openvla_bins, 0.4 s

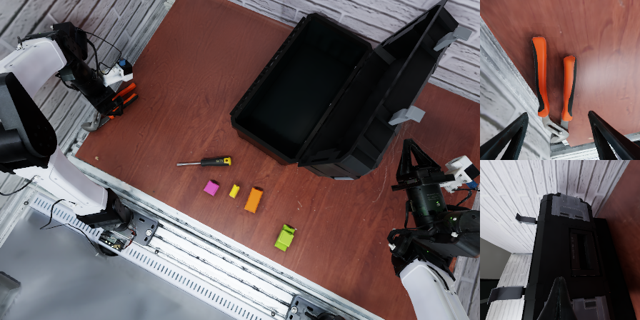R 354 -31 545, -13 -96 24, 0 24 97, 0. L -389 -170 775, 1 26 96, 70 69 -20, 84. Camera 754, -1 -22 -97

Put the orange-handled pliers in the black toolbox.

128 128 128 128 128 128 0 128 131 136 128 128 128 241
